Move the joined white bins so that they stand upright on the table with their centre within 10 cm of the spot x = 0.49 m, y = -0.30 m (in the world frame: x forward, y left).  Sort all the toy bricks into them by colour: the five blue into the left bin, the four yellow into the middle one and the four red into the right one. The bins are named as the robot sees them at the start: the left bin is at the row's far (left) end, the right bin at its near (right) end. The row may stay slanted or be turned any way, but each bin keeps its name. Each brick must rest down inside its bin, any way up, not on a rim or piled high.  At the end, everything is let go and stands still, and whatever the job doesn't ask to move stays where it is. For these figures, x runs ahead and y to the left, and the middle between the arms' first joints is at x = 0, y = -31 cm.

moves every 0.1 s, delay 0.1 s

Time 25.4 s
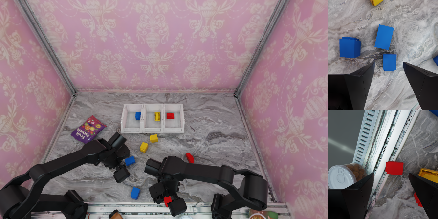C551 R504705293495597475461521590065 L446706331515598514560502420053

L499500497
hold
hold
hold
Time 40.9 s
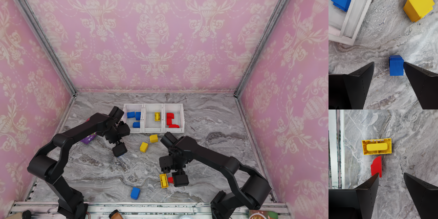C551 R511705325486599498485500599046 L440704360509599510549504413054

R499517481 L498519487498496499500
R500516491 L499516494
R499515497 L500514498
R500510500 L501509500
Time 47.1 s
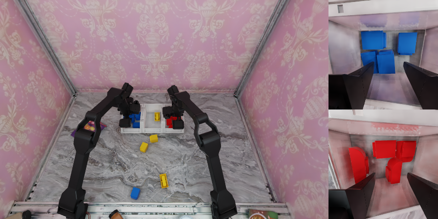C551 R518708406500597523498477597060 L448708406512598514502514401054

R502473493 L507476482499490499500
R503472491 L513483474498482498500
R510472485501503501500 L520497461496471496500
R514473481501505503500 L525504454496464495500
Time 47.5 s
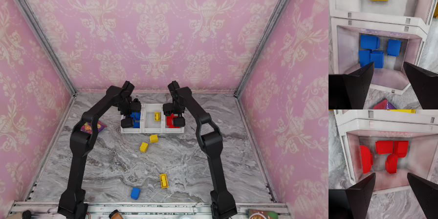C551 R519698403500597524498476597060 L452700397511598514520512403054

R522478476501507504500 L528507450495460495500
R527482473501508504500 L528507449495460495500
R530483469501508505500 L527507451495461495500
R530481468502509505500 L526508453496462495500
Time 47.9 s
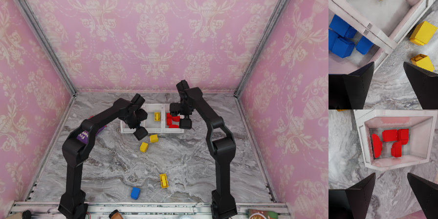C551 R528689393498597526509475596060 L462702378508599514568505427054

R531481468502509505500 L521513462496469496500
R531481468502509505500 L517515470497476497500
R529482469502508505500 L511517480498484498500
R527483471502508505500 L508518485499489499500
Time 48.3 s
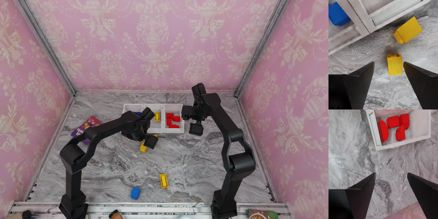C551 R540681380494595529523473593060 L470707364506599513591500459054

R521488477501507504500 L504516493500495499500
R516491483501505503500 L502514498
R509494490501503502500 L500508500
R505497495 L501504500
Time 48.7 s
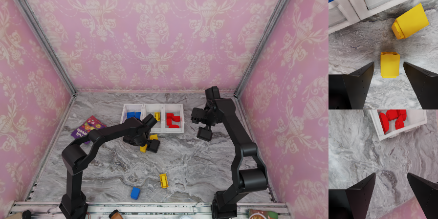C551 R548676371492594532532472590060 L471713361505599513594499466054

R502499498
hold
hold
hold
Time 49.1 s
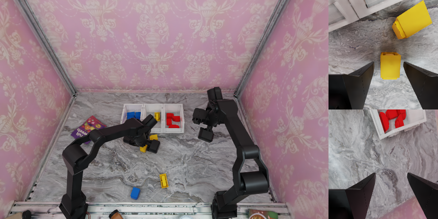C551 R549675370492594532533472590060 L471714361505599513594499466054

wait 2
L499500499500500500460
L499500499500499500460
L499500500500500501461
L500501500499500500473
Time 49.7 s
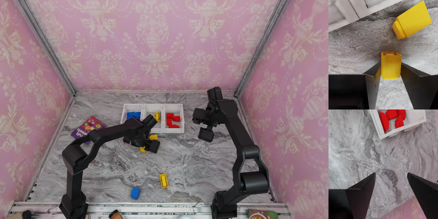C551 R549675370492594532533472590060 L471714361505599513594500466027

L500500500500500500473
L500500500500500500473
L499498500
L500496500
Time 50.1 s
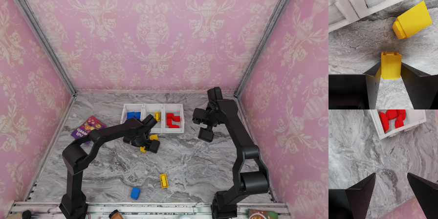C551 R549675370492594532533472590060 L471714361505599513594500466027

L500485500
L500475501
L502470511503507502490
L502472518505513505490
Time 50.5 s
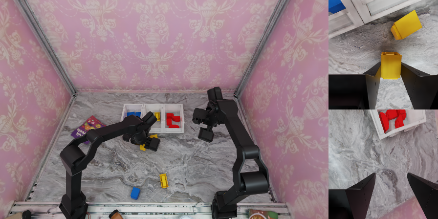C551 R549675370492594532533472590060 L471709361505599513594500466027

L504473536510524508490
L505475546512531511490
L506475553514536513490
L507475554515536513490
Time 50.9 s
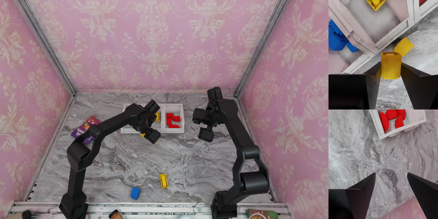C551 R549675370492594532533472590060 L473698374501597523579513440027

L508478556515536512490
L507480557515536512490
L506494552513530511490
L505507547510524509490
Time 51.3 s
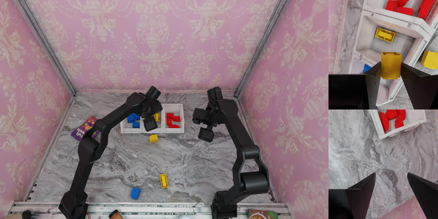C551 R549675370492594532533472590060 L477690398503591542531539413027

L504520534506514505490
L502525523503507502490
L501524514
L500521511
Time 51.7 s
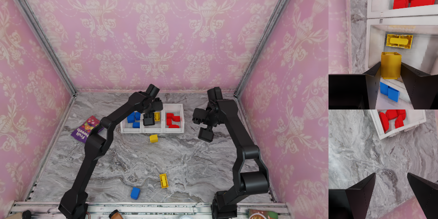C551 R549675370492594532533472590060 L478697410506588548513547413027

L500516508
L501513506
L500508504
L500503502
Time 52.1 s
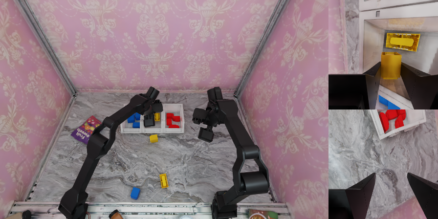C551 R549675370492594532533472590060 L478704414506588548513547413027

hold
hold
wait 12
L501500500500500500539
L500501500500500501539
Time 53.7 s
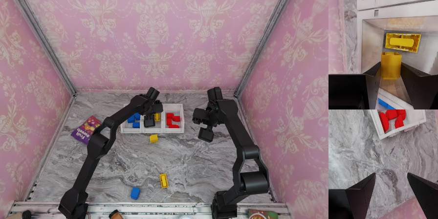C551 R549675370492594532533472590060 L478705414507588548513547412028

L500499501500500500535
L499501500499500500514
hold
hold
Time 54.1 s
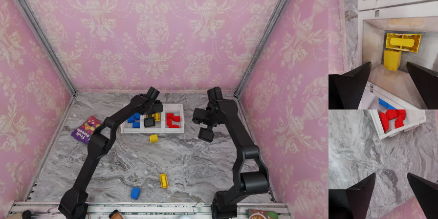C551 R549675370492594532533472590060 L478705414506588547513547412066

hold
hold
L500496499
L500492498
L500481494
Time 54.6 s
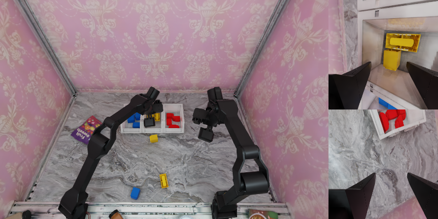C551 R549675370492594532533472590060 L478704414506588547512546412066

L500473491
L499479477498502500500
L497489466496503500500
L496500449493505500500
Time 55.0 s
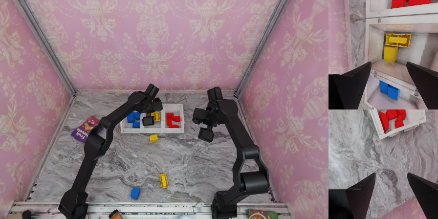C551 R549675370492594532533472590060 L477696408506589546511545411066

L495506439492506500500
L495507433492507500500
L495508432491507500500
L495507432491507500500
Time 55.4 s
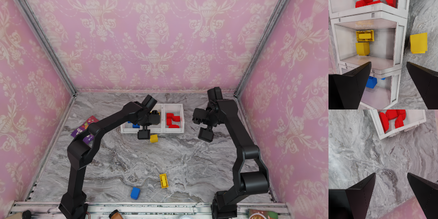C551 R549675370492594532533472590060 L475697387509592537504537407066

L494508431491507500500
L494508431491507500500
L494507431491507500500
L494507431491507500500
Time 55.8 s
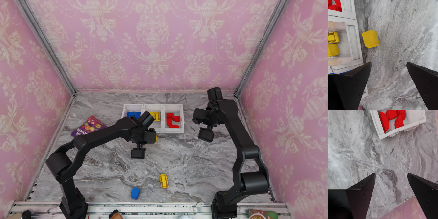C551 R549675370492594532533472590060 L472699356512597523494524403066

L494507431491507500500
L494507431491507500500
L493507431490507501500
L494508437491506500500
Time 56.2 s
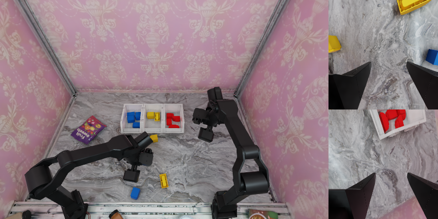C551 R549675370492594532533472590060 L469702328513599510484512402066

L494510443492506500500
L496512455494505500500
L497514464495504500500
L497517477497502500500
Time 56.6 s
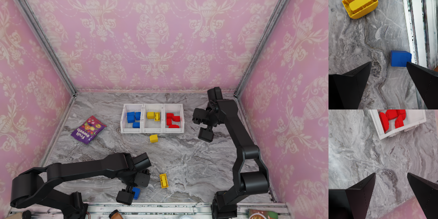C551 R549675370492594532533472590060 L467706307513599499477503403066

L498517483498501500500
L500515492
L500514496
L500509500
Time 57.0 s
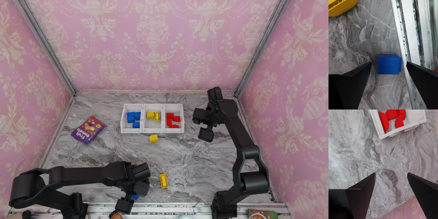C551 R549675370492594532533472590060 L467712302513599497476500403066

L500505499
hold
hold
hold
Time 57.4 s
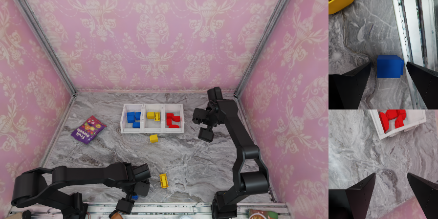C551 R549675370492594532533472590060 L467714302513599497475500403066

hold
L500500500499500500460
L499500501500500500460
L500500500500500500460
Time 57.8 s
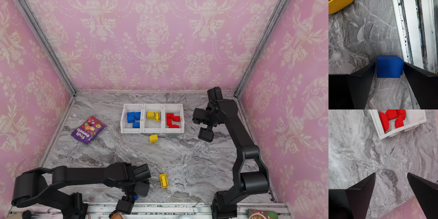C551 R549675370492594532533472590060 L467714302513599497476500403044

L500500499500500500462
L500499500500500500462
L500499501500500500462
L500498500
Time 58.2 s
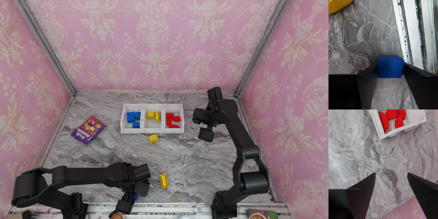C551 R549675370492594532533472590060 L466714302513599497475500403038

L500496500
L499485501
L499475501
L497475513500499500490
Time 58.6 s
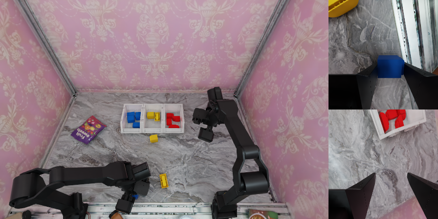C551 R549675370492594532533472590060 L467710302513599497476500403038

L493479524500498500490
L490485545501496500490
L486490558501495500490
L485492566500495500490
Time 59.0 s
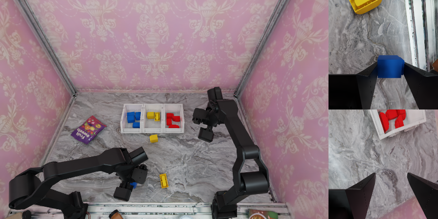C551 R549675370492594532533472590060 L464702315513599498480500402038

L485491567500495500490
L484492568500495501490
L484492567500495501490
L484491567500494500490
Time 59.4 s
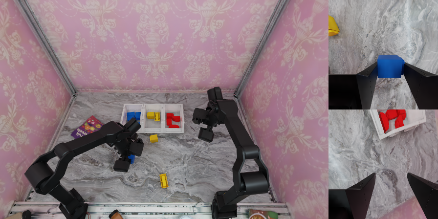C551 R549675370492594532533472590060 L458699342513599498487500401038

L484491567500494500490
L484492567500494500490
L484492567501495500490
L486499562500495500490
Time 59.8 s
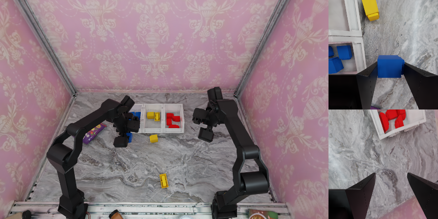C551 R549675370492594532533472590060 L452696369514599499495500400038

L487506557500496500490
L491512545500497500490
L492514536500497500490
L496516524
